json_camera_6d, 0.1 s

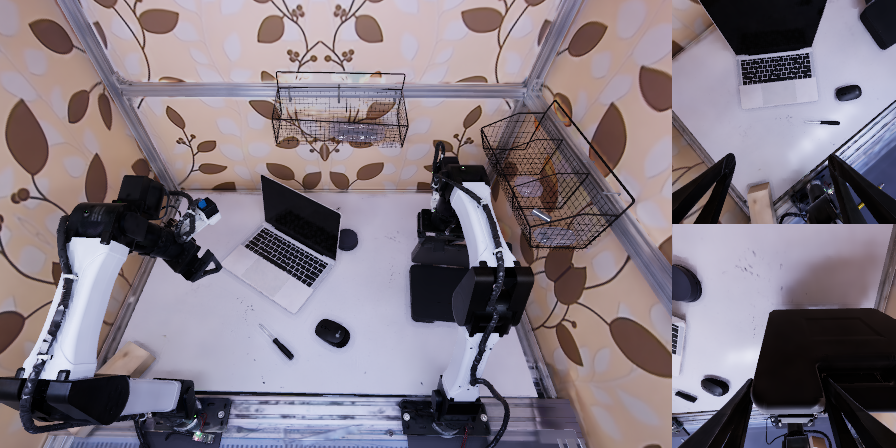R 260 41 853, 2 55 84, 99 8 -8, 66. L -294 69 714, 31 30 90, 75 50 -43, 93. Camera 888, -1 -63 -77
{"right": {"position": [0.260, 0.041, 0.853], "rotation": [0.113, -0.832, 0.543, 0.993, 0.082, -0.082], "gripper": 0.066}, "left": {"position": [-0.294, 0.069, 0.714], "rotation": [0.579, -0.812, 0.070, 0.754, 0.500, -0.426], "gripper": 0.093}}

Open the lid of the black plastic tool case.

{"right": {"position": [0.260, 0.044, 0.849], "rotation": [0.097, -0.793, 0.602, 0.995, 0.069, -0.070], "gripper": 0.025}, "left": {"position": [-0.294, 0.069, 0.714], "rotation": [0.579, -0.813, 0.071, 0.754, 0.499, -0.427], "gripper": 0.093}}
